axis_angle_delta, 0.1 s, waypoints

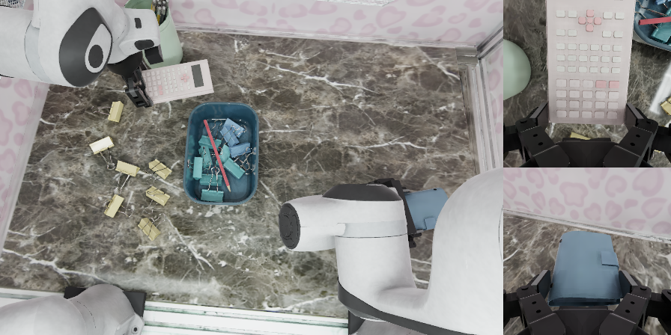R 269 -322 89, 21 -82 -53, -97 -26 2, 74. L 503 265 107, 2 -5 -100, -95 -31 0, 80. Camera 147 -3 754, 28 2 -96, 8 -100 0

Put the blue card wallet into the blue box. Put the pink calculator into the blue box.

right position: -0.5 0.1 0.2; rotation: -0.42 0.60 -0.68 1.3; gripper: 3.5
left position: 0.1 -0.1 0.2; rotation: -0.18 0.14 0.97 0.2; gripper: 4.0
